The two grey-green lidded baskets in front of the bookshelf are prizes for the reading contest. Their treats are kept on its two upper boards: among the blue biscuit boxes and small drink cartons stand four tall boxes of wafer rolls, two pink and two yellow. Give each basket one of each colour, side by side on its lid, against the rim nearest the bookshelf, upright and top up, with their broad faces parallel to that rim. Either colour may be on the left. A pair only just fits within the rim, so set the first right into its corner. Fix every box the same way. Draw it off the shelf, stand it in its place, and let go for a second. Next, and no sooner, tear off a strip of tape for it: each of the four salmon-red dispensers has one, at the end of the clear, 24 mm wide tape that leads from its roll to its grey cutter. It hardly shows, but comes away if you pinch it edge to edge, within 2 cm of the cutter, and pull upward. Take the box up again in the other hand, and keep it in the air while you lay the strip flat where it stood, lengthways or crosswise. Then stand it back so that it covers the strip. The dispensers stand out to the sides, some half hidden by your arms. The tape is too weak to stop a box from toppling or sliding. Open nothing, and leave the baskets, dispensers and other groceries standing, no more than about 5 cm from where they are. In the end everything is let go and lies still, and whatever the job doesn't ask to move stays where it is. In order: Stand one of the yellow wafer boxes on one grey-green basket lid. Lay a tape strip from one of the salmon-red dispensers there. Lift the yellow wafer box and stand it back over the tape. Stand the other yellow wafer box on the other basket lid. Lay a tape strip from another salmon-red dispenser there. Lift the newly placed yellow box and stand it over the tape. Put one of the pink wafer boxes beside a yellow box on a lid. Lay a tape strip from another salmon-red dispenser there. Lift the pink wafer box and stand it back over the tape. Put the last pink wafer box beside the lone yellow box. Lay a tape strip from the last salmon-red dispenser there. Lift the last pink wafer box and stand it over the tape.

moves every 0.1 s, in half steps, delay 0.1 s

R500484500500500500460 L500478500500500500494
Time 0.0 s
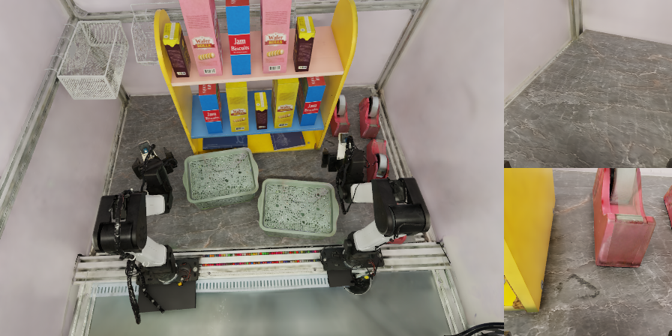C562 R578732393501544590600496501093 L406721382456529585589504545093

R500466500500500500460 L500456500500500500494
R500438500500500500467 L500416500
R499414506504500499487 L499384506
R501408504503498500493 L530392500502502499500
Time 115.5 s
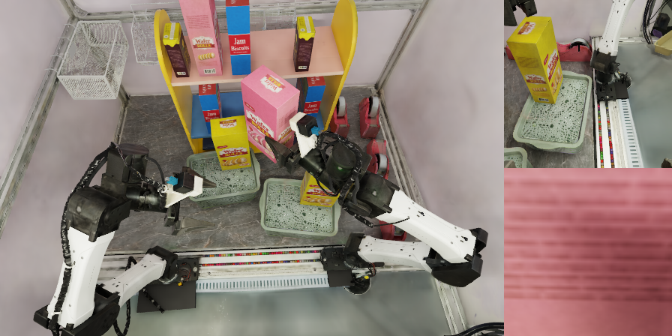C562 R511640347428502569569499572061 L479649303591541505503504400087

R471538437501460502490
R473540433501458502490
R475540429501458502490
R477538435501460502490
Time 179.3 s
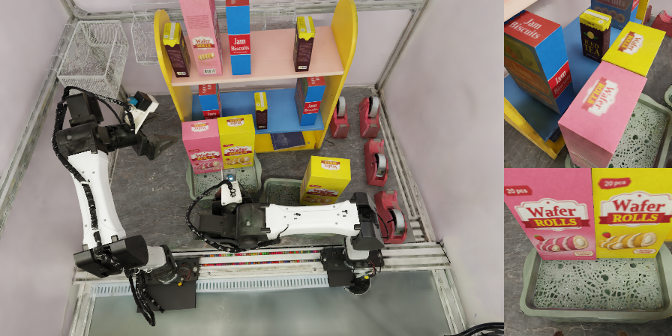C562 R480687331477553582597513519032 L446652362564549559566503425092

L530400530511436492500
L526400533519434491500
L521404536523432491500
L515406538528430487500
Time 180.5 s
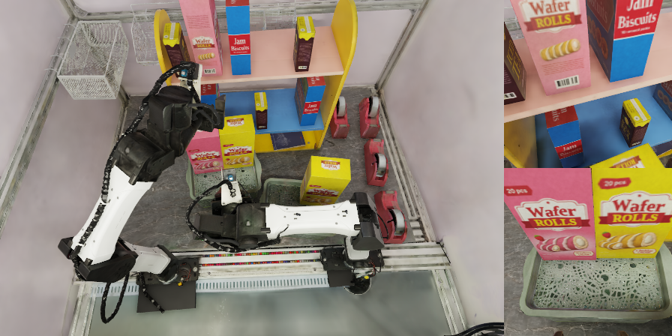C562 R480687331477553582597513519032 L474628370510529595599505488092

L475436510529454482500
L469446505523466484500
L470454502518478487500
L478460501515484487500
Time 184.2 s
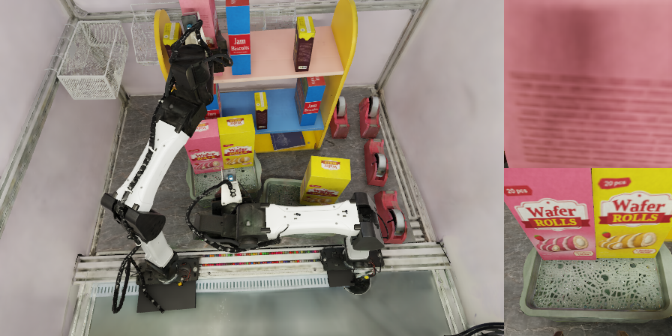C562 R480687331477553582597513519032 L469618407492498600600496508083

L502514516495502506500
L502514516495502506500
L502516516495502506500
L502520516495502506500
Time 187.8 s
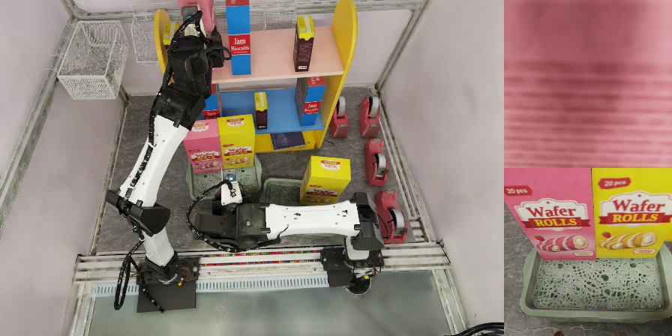C562 R480687331477553582597513519032 L469616408494500600600498506061

hold
R500500500500500500509
R500500500500500500509
R500500500500500500505
hold
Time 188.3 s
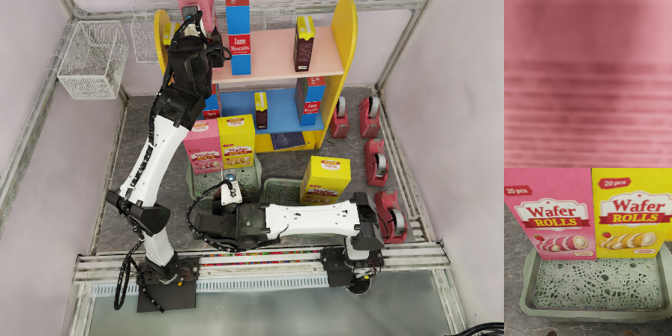C562 R480687331477553582597513519039 L470616408494500600600498506061

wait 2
R509496496499496498500 L501500487
R517492493499492496500 L504502475
R535486487497486492500 L504502448
R543476481497480492500 L498498422
R550472476496476491500 L489482399
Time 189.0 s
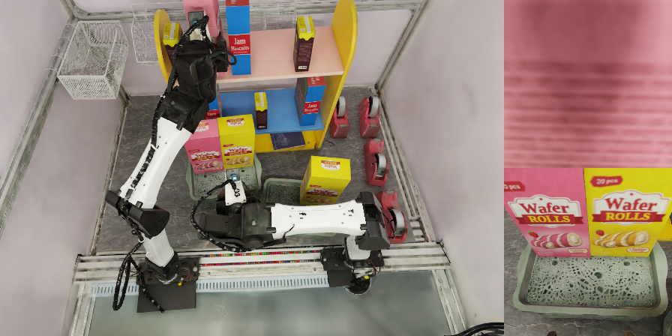C562 R486685330475555580597511523039 L473619402496503600600500504061

R550472474496472491500 L482476390505496496490
R538482477497476490500 L478478412505494496490
R536488479496476488500 L477482418503494498490
R532492479498476487500 L477486420500494497490
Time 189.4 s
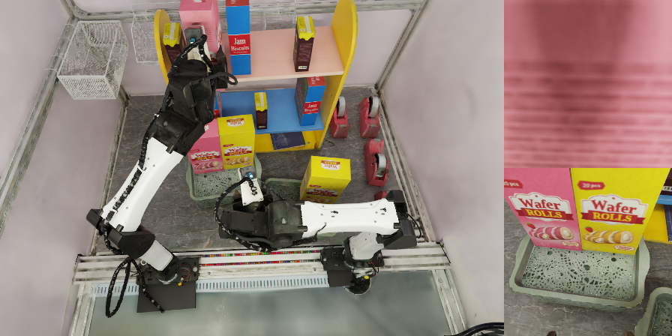C562 R492681328468556576594510532039 L473615389496500600600498504061

R538494477497474485500 L481492412499498498490
R542490477497474485500 L483496406496502498490
R542486477496472488500 L486508402494504499490
R541490478498474487500 L489516407494504502490
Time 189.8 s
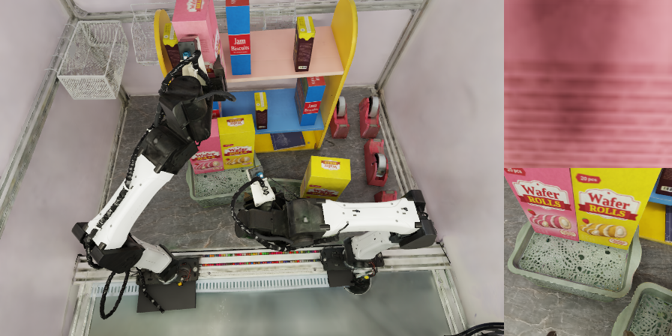C562 R501678325462559571590507543039 L474611372501498600600495499061

R541494478498474487500 L501538416494508505490
R541494478497472485500 L509550424495512506490
R541496478497472485500 L515558429495514506490
R541494478498472487500 L522556435498518504490
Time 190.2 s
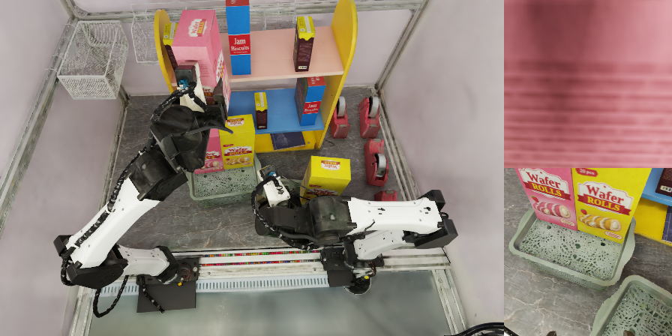C562 R507675323457562566586505551039 L477617361509500600600497491061

R541496478498472487500 L524552438501520502490
R541498478499472486500 L525554440501522502490
R526502481499480488500 L515534459503514500490
R526502481499478488500 L517536463503516500490
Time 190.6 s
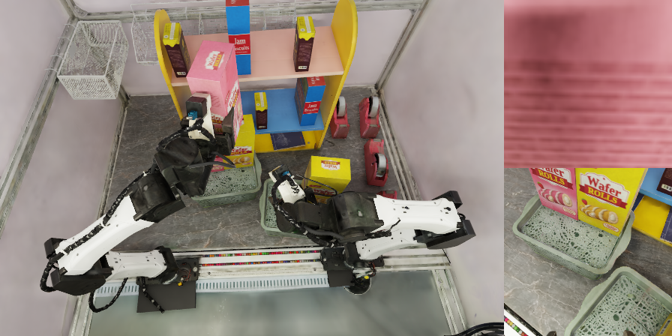C562 R514673321452563561580503560039 L483625350522501598597497478061

R529502482498478487500 L521544460503520500490
R535498480498474487500 L529560452502528503490
R548492478499472488500 L535566453504534502490
R554488476499468488500 L538566457506540501490
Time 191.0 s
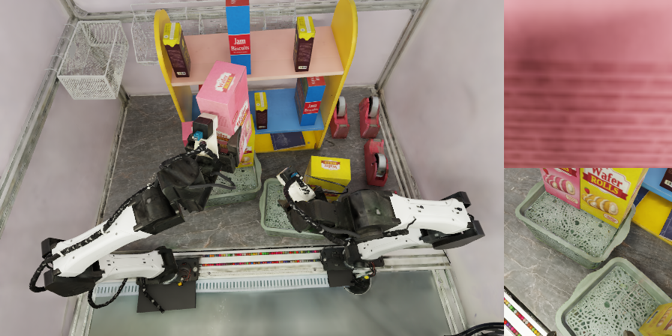C562 R522672318449566555573500568039 L488635343535501594594498465061

R540492481497474490500 L532548469504534499490
R544490478497470490500 L536546479504538499490
R547486476497468490500 L539550486504544499490
R554482473497466490500 L544566493503550500490
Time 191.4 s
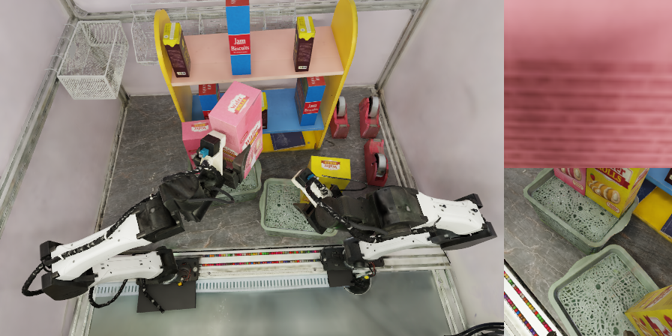C562 R529671316446569548565498576039 L493642340549500587587497451061

R556482472497466490500 L548570495503556500490
R550486476499470491500 L555564490504560499490
R544490478499472491500 L555560484505564496490
R521496485499480491500 L555554480505566496490
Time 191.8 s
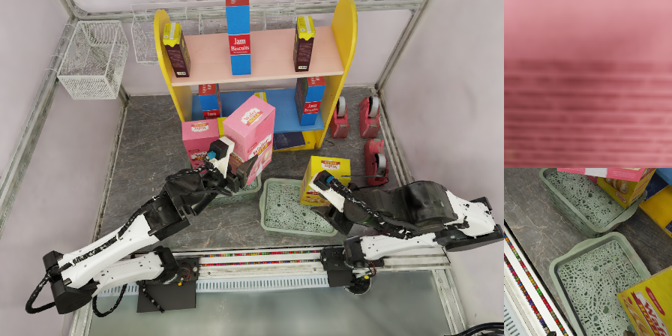C562 R539668313442571539554497584039 L499657343570503571571498430061

R508496487499486496500 L554554483505566496490
R497494490499490498500 L553556481505566496490
R494492492498492501500 L549558479506566495490
R493492493500494503500 L547558476506566495490
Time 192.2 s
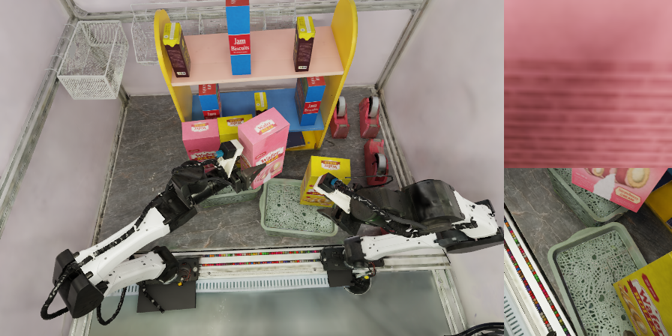C562 R541669312443573538551496586039 L506667344585504552553497415061

R491490494500494503500 L541554475508564494490
R492490496 L538554475510564493490
R492492496 L533552474510562493490
R492496499 L518534474510546493490
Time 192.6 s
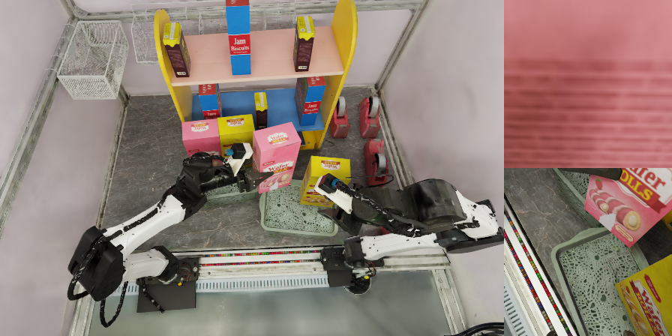C562 R540668311441572536550496587039 L513678344596504526527495404061

R493500500 L513526473511540495490
R494500499 L508520474513536493490
R496498501 L508528484509532496490
L506530491508528497490
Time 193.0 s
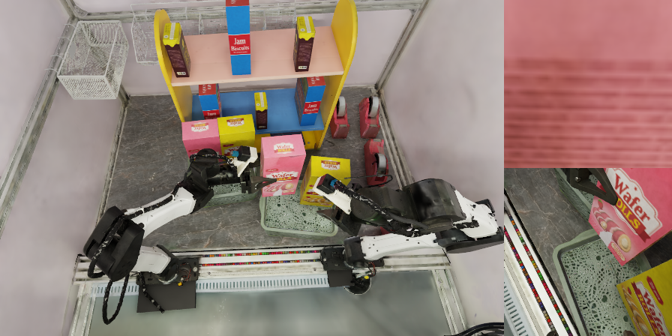C562 R540668311442573536549496587039 L517685341600502507507495400061

L500514490508520497490
L499502491509518496490
L498498494509514496490
L499506498508514497490
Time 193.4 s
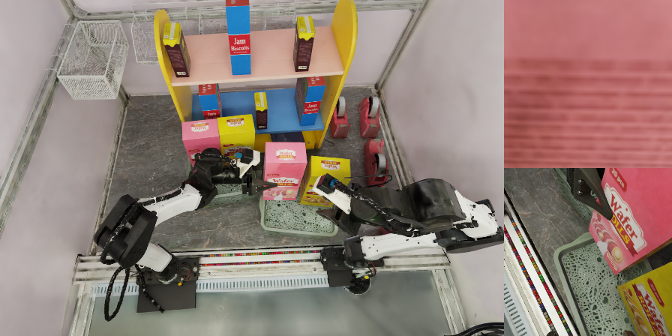C562 R539668311441572536549496587039 L518687340600501499499496400061

L498514501505512496490
L498514501503512498490
L497510502503512498490
L496500501504508499490
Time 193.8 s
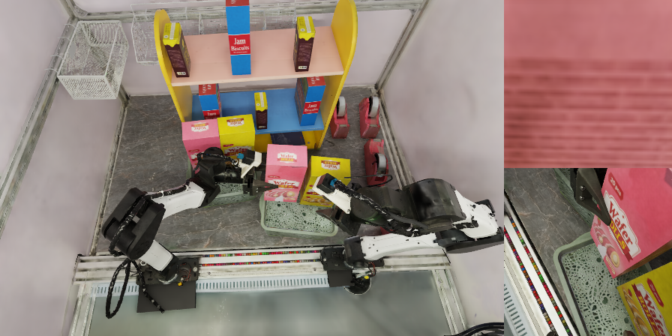C562 R539668311441572536549496587039 L519690340600500493493497400061

L494496502504504499490
L491498501
L491500501
L491500501
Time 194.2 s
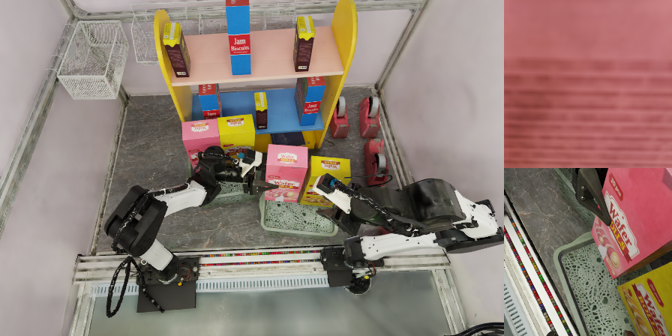C562 R539668311441572536549496587039 L519689340600500492492498400061

L492500503
L492500503
L496500501
hold
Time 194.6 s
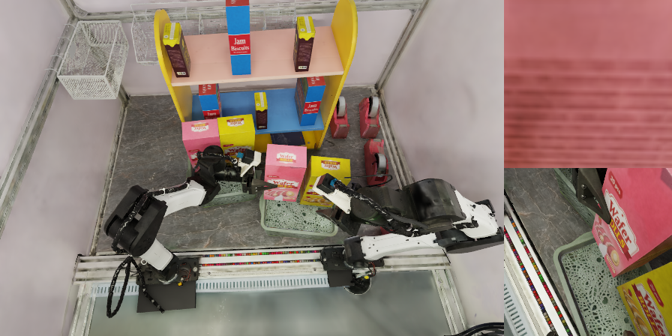C562 R539668311441572536549496587039 L518689341600500492492499400061

hold
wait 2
R502494513499508498500
R504490529499516496500
R507480554498528494500
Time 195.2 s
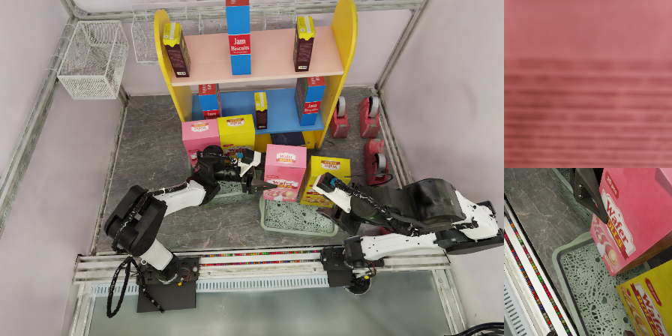C562 R540667314443572539554497584039 L518689340600500492492499400061

R509478567497532490500
R506484550497520490500
R507488547496516488500 L508502497499500496490
R511490549493516487500 L518508494500500493490
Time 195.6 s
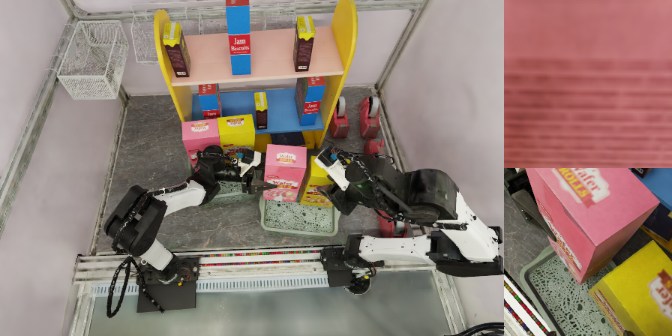C562 R541662326455575549570495571039 L518689340600500492492499400061

R516488555495520489500 L524510495499500491490
R515492558493520490500 L522522496497500492490
R516498560492520489500 L519528496494500495490
R519498560490522490500 L513526498495498496490
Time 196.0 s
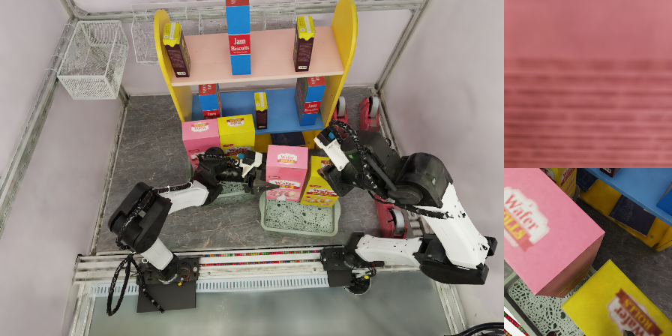C562 R544660339468578554581493558039 L520689340599496491491501400061

R523502565490522490500 L512524496493498497490
R527508564489524491500 L512526496494498499490
R530512558490524493500 L510528497493498500490
R536516553490524493500 L509534499491498501490
